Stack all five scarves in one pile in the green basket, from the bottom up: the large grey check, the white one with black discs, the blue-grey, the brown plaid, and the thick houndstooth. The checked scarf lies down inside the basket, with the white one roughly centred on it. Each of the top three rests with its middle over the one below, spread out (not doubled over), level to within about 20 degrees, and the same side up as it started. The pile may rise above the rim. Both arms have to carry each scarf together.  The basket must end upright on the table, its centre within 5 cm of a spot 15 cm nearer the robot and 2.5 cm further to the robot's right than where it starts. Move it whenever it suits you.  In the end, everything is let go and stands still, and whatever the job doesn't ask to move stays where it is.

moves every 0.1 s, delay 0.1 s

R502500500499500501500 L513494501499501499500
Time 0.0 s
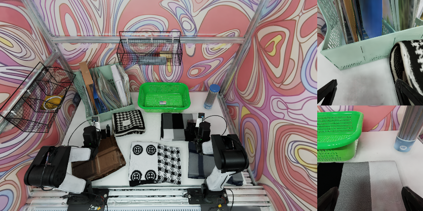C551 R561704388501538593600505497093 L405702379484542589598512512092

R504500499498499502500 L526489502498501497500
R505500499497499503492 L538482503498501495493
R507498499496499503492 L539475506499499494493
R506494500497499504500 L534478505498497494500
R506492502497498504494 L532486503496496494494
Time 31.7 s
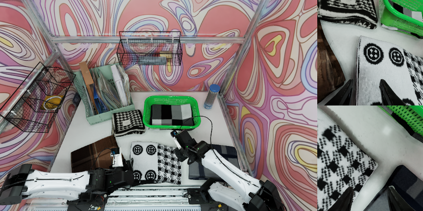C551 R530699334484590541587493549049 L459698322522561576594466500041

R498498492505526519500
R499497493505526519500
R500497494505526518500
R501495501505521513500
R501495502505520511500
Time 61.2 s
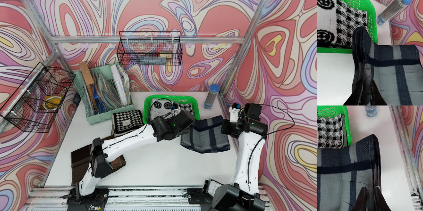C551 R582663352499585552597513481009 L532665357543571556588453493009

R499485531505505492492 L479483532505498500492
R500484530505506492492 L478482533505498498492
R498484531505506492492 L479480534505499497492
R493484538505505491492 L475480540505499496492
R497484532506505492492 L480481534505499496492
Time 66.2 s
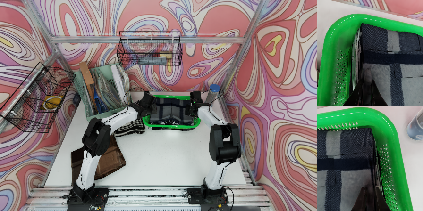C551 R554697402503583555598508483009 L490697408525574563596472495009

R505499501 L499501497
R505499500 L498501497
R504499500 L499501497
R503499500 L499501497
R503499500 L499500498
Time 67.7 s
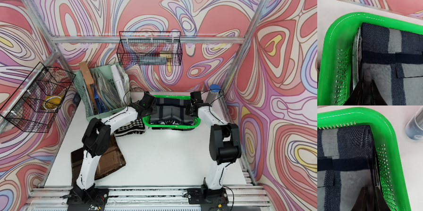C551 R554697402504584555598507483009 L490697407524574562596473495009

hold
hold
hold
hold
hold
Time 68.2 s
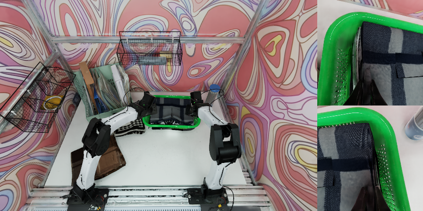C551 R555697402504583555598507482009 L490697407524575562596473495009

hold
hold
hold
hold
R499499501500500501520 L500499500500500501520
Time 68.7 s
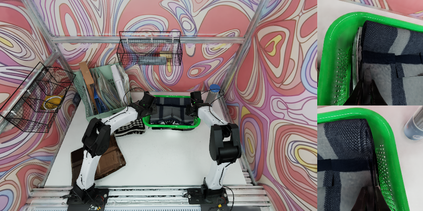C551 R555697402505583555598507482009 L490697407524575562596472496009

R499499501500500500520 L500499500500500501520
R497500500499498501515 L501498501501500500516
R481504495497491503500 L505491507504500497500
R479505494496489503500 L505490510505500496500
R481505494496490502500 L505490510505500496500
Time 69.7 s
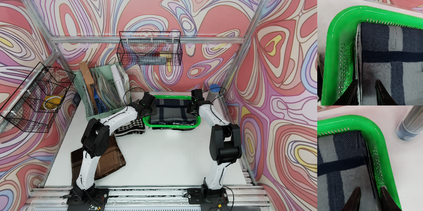C551 R557689402508584554597505478027 L489692404524577559597474495027

R465459476500493504500 L470465476501495498500
R460477471497492504500 L462490469498494500500
R460487471496493505505 L461507470497494500505
R462488473497494505505 L460510474497493500505
R462485474499495506500 L459506478499492498500
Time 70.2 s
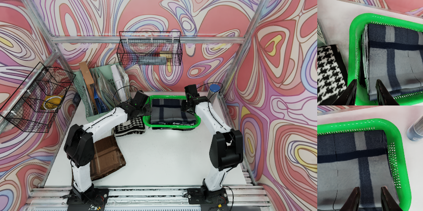C551 R542681395501585553599506488031 L478685391522578558597475497032

R461487474500495506500 L461499479501492497500
R461491473500495507500 L462497479502492496500
R462497473499496506500 L463498478502492496500
R463503472498496506500 L463500478501492496500
R462505473498496506500 L463502477500492497500
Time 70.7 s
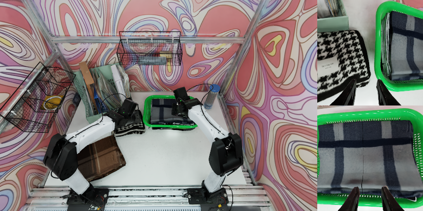C551 R526679387493585552599510497031 L463686380519578559596474503032

R463506473499496505500 L463503477500492497500
R463505475500496506500 L464504476500493497500
R463504477501496506500 L464505475500493497500
R464504478501497506500 L464506476499493497500
R464504479501497506505 L464506476499493498505
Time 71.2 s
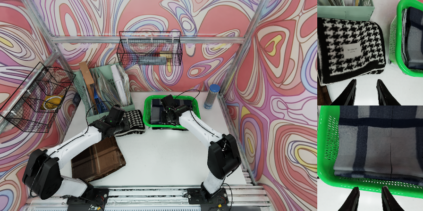C551 R510684378485586548599513506031 L449687370517578560596472510032

R463505479501497506505 L464507475499494498505
R464507479500497505500 L464509472498494499500
R464509479500497505500 L464511470497495499500
R464513479499497505500 L464512469496495500500
R464517480498497504500 L464514469495496500500
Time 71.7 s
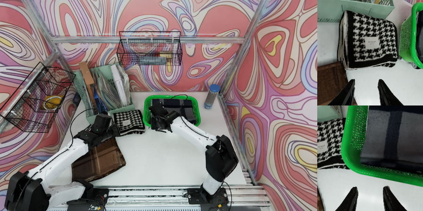C551 R494685369477585548597519514036 L435687360514577562593469517036

R464520480498497503500 L464514468495496500500
R463520480498497503500 L465515467495497500500
R463518480498497503500 L466515466495497500500
R464516481498497504500 L467516466494497500500
R463514482498497504500 L467517465494498500500
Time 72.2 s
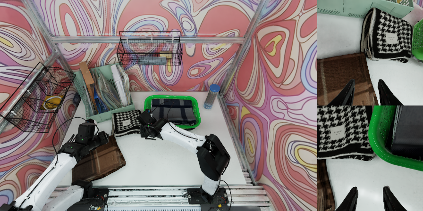C551 R479692360471586543595521521036 L420688349510577563592468525036

R462511483499497505500 L468518465493499500500
R461508484500497506505 L469518464493499500505
R460506484500496506506 L472517464493500499505
R461504486500496506500 L474518464493501499500
R461504486499496506500 L475518463493502498500
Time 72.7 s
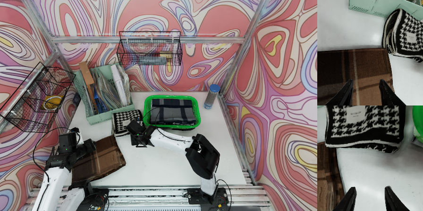C551 R465698353466586539593524528041 L404691338503579562589470534040

R462504486499496506500 L477518464494503497500
R463505485498496506500 L479516465495504497500
R464505484498495505500 L483516466496506496500
R466504484498495505500 L486514470497507496500
R469503485497495505500 L490512475498508495500
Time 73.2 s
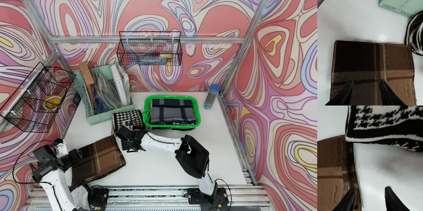C551 R452700348461584537590527534041 L388695324497582557585472544040

R474502487497496505500 L494507482500509496500
R482501492497497504500 L501502491501509498500
R485501492498498504500 L500498494502507499500
R485501492498498504500 L498497495503505499500
R484501492498498504500 L495497494502502498500
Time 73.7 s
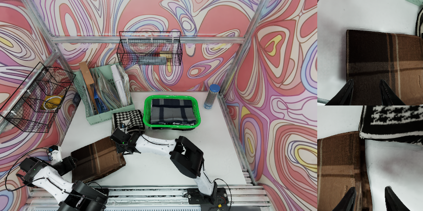C551 R446701345458584535588529537041 L385698318501584555587472541040

R485501492498498503500 L496498495502502498500
R486501493498498503500 L498498496502502497500
R488501493497498503500 L498498496502501498500
R488502493497498503500 L498497496502500497500
R488502493497498503500 L498497496502500497500
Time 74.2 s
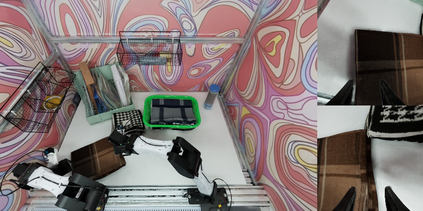C551 R443702344456583534587530538041 L381699316501584554587472541040

R490501493498498503500 L500497498503500497500
R491500494498498503500 L502497500503501497500
R493500495498499503500 L504496502503501497500
R494500496498499502500 L505497502503500496500
R494500496498499502500 L505496502503500496500
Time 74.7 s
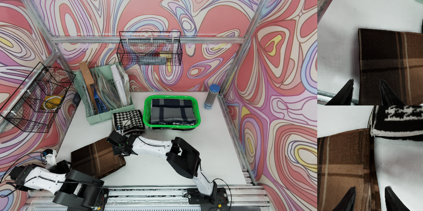C551 R442702343456583533587531539041 L380699315501584554587473540040

R494500496498499502500 L505496502503499496500
R495501496 L504497502502499497500
R497501497 L503498501
R498500499 L502499501
hold
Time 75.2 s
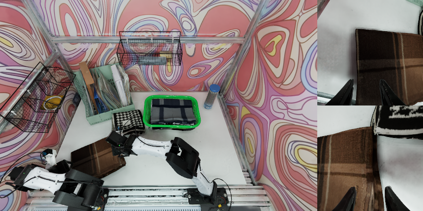C551 R440702342454583531586533539041 L381698315504583556586469540040

hold
hold
hold
R496511503500498500500 L500512499500498500500
R492522505500496500500 L502524499500496500500
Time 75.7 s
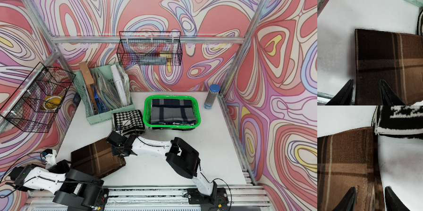C551 R440703342453583531586533539041 L381698315504583556586469540040

R489534507500495500500 L503537499500495500500
R489539507501493499500 L504544498499494500500
R491532506501494500500 L499538499500495501500
R495525506502495501500 L495532500500496503500
R500520504501497500484 L493520500499498503485
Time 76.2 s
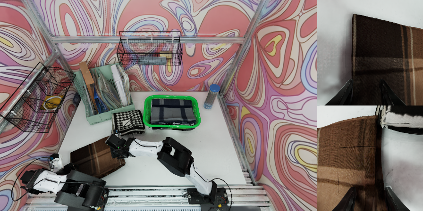C551 R434713343450582529583535544041 L384711315502582557583467545040

R505520502500497497484 L494513499499499503485
R510521501499498495477 L495508499499499502477
R511522498499498494485 L500509498498500500485
R511522496498498494491 L504509497498500499492
R511522496498498493500 L507509497498500497500
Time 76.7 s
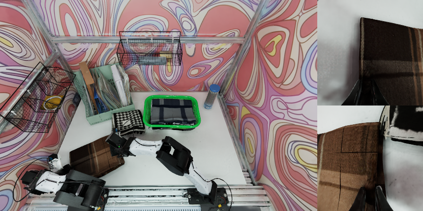C551 R433713345447580530582537544012 L380712316497581558584471546012

R511521496498498494500 L507508497498500497500
R511520496498498494500 L508507497498500497500
R510518495498499495488 L507506497498500497488
R506512494498499496488 L507506497498500497488
R503506494499498498491 L507505497498500496491
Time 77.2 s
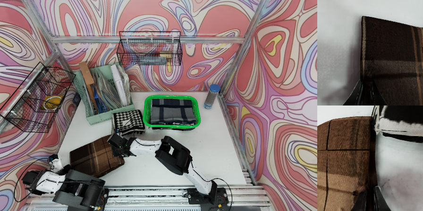C551 R436717346451582530583534544009 L380713315496582558584471546009

R501504494498499498492 L507503497499500497492
R501503494498499499492 L506503498499500497492
R501502494 L506503498499500497492
R500501495 L505502498
R499494495 L505495499
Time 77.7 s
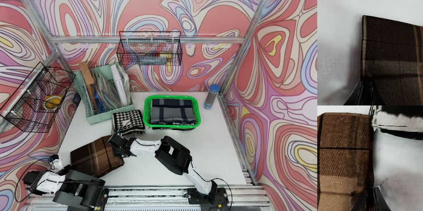C551 R436718345452583529583533545009 L381713315498582557584470546009

R498485497 L504487500
R497476497 L502477501
R495467498 L500470501
R494458501 L496463504501501504492
R491450504502502504492 L494461506502500504492
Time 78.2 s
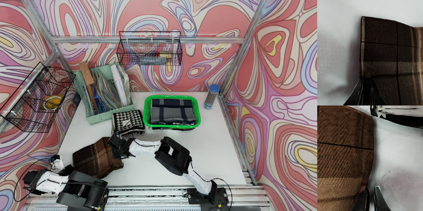C551 R437718342456586525584530546009 L385709314502584554581467548009

R490451507503502506492 L493469507503500505492
R488454509504503508492 L492477507504500505492
R487458511505503510492 L491484507504501505492
R485457512505503511492 L489485508504501506492
R483456513506503512492 L487484508504501507492
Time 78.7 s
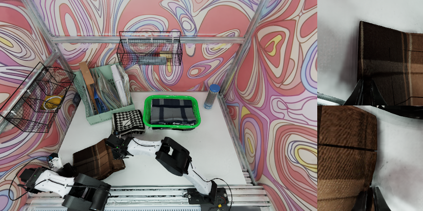C551 R439717340461589523585526545009 L386705313503585553580466549009

R482456514506503513492 L487484508505502508492
R483458513506502512492 L488486507504501507492
R486463512506502511492 L490490506504501506492
R489470510505501509492 L492493506504501505492
R494484508504501505492 L493495505503501504492
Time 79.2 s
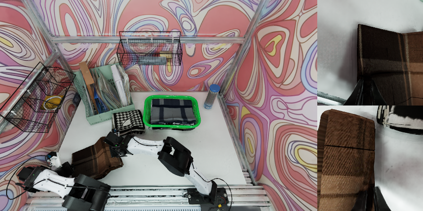C551 R435707342453584526583533545009 L385702314501584554582468548009

R498498505 L493497504502501503492
R502507503 L494498502501500503492
R504509502 L496498501
R504509502 L497499500
R504509501
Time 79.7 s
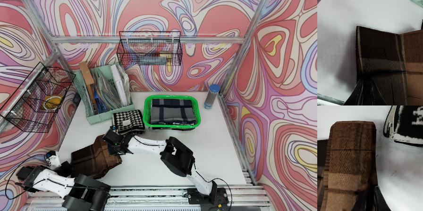C551 R433704343450582528582534545009 L384702315500583556582468547009

R503509500
R503509499
R503509499
R502509499
R502508499
R502508498
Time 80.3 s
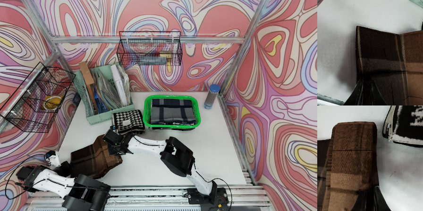C551 R434704343451582529583534545009 L384701315499583556583469547009

R502507498
R502504499
R501502499
R501502499
R500486498498499501492 L502484500498500503492
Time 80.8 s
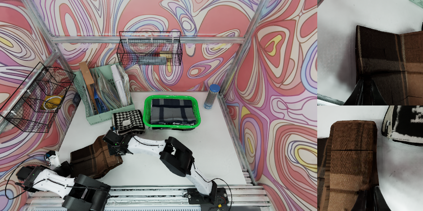C551 R434706343452583528583533545009 L384701315499583556583469547009

R498469498498499503492 L503468501496500506492
R495446497497499505492 L504448502494500511492
R492427495496499508492 L505439501492498512492
R495417493495499509492 L506437499490496512492
R501415493495501508492 L503438496489492513492
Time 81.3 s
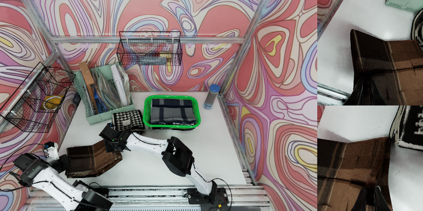C551 R430692343447581524580539546009 L387680319490583554590485540009

R518420501496504505492 L510447502491491506492
R533426509497507503492 L517455510494491499492
R547445517498509500492 L521473516497491490492
R553456523500510499492 L521485519500491486492
R548463522502509499492 L518494517502490486492
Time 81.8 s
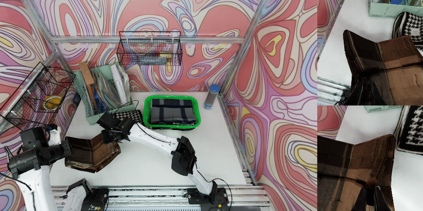C551 R437672345447581523581541542009 L398661326495585552593485535009

R546468522503508499492 L522493520504493485492
R545472523504508499492 L525489525506496485492
R543474523505508499492 L524487527507497485492
R545471525506509499492 L527487530508499484492
R546468526507509500492 L529486532509499483492
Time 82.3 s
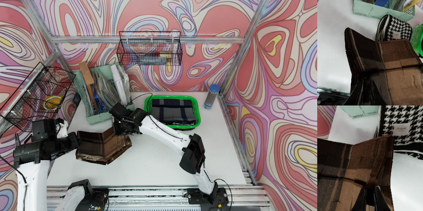C551 R451668352452584525585538536009 L408660333510584554588467535009

R546469525507509499492 L530485532510500484492
R548472526507509499492 L531486533509501486492
R548475527507509499492 L532487535508501487492
R550477527506509499492 L534488536507501488492
R538478521506508500492 L523490528506499491492
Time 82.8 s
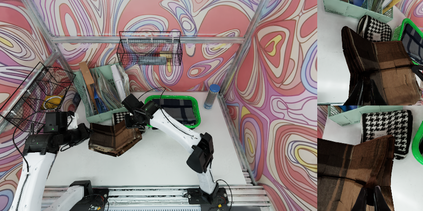C551 R466664360457585529589534531009 L421658344527578557583452528009

R537479521506508502492 L523491528506499492492
R538480521506508503492 L526492528505500494492
R544481524506508503492 L532493533505502494492
R534478520507507504492 L522493528505500496492
R533477521508507504492 L521491529505499496492
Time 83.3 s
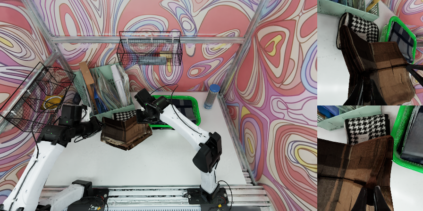C551 R480665366461587531591532524009 L433658353535575556581445523009

R533478522508507504492 L524489529505500496492
R539479525507508504492 L530490535506502496492
R532479521507507504492 L522492529506500496492
R532478520508507504492 L522492528505500496492
R534479520508506503492 L525490529505501496492
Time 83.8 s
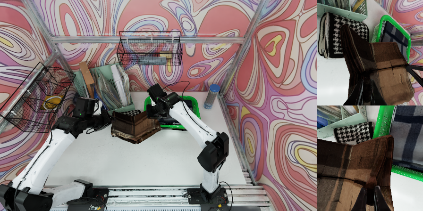C551 R490664373462586534593533519009 L443659362540573555579442520009

R540479523508507503492 L532489534506502495492
R532479520508506503492 L523491528506501496492
R532479519507506503492 L523491527505501496492
R533479518507506503492 L527490528505502495492
R540480522507508502492 L534489534505503494492
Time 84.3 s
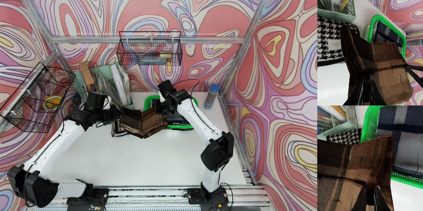C551 R501664379464586536593533515009 L453658371545572553578440515009

R532480517507507502492 L526492527505502495492
R531480516507506502492 L526491526504502495492
R532480516507505502492 L529489527504503494492
R539480520507507502492 L536488533504504493492
R531480516507506501492 L527491526504502494492
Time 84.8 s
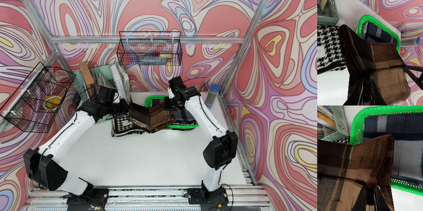C551 R514664386466586539594534508009 L465658381550569552577437511009

R530481516507505501492 L527493526504502494492
R529480518506505501492 L529491527504503494492
R537481522506506501492 L536488533505504493492
R530484519505506501492 L527491527504502495492
R529490517504505501492 L527493526503502495492
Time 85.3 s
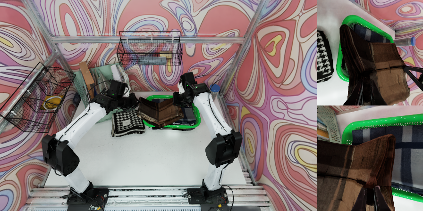C551 R527661392468584544594534503009 L477659390556567549574433506009

R529491518503505500492 L529492526503503494492
R536489522504506500492 L535491532503504494492
R529489517504505500492 L525496525503502495492
R530493516504505500492 L524502524502503497492
R530497516503504501492 L526505524501503499491
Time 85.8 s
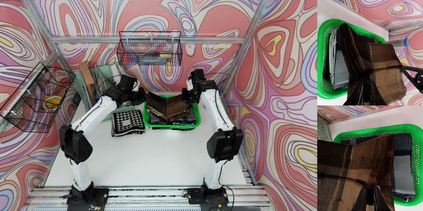C551 R537662398471585545594534498009 L487659398561564547572430502009

R535499521504505501492 L532504529502504499492
R532512517504505500492 L521520524503502507492
R522521511505503500492 L508534515502501514492
R512523508505501500492 L498536509502500516492
R510520507507501501492 L493538508503499519492
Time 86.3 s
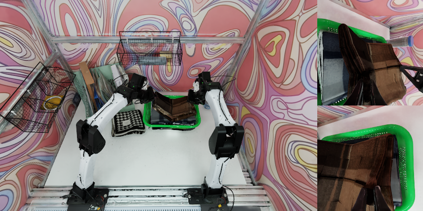C551 R547675401473587541594533491009 L497666405559568543576436498009

R509511510511501501492 L491539507504499520492
R506507508511500501492 L492538507503500519492
R503504507510499501492 L494538505503501519492
R502499507510498501492 L495536505502501518492
R501497506509498501492 L495531504502501517491
